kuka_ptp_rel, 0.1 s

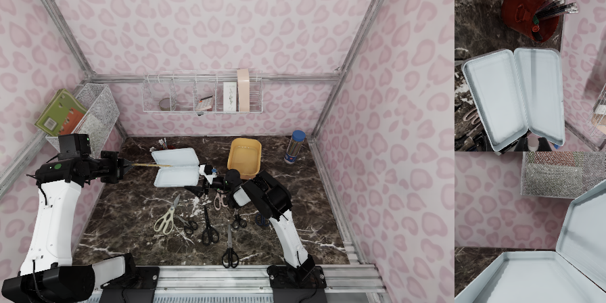R joints 38 130 61 83 -44 6, 341 105 170, 12 98 16, 99 -13 7, 86. L joints 14 70 81 -63 28 -76, 308 295 309, 62 -33 -71, 74 -4 67, 6. Camera -113 -59 885, 64 1 -77, 0 -100 -1

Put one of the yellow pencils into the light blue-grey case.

R: PTP_REL {A1 -0.06, A2 -0.06, A3 -0.12, A4 0.04, A5 -0.05, A6 0.03}
R: GRIP(72.1)
L: PTP_REL {A1 0.43, A2 2.12, A3 0.27, A4 -2.84, A5 0.71, A6 1.14}
L: GRIP(0.0)
